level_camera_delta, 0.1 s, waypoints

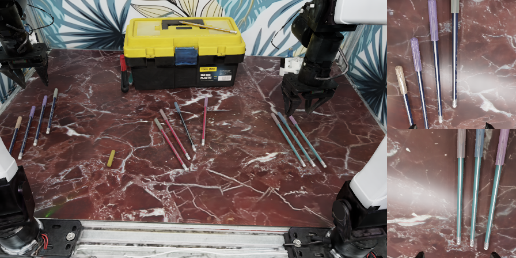R 268 422 496, 0 100 -2, 97 0 23, 50. L -398 417 578, 1 100 -1, 97 0 23, 49. Camera 534, 2 70 71, 100 -3 0

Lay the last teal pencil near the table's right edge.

R499496500501501500501 L500501500500499500501
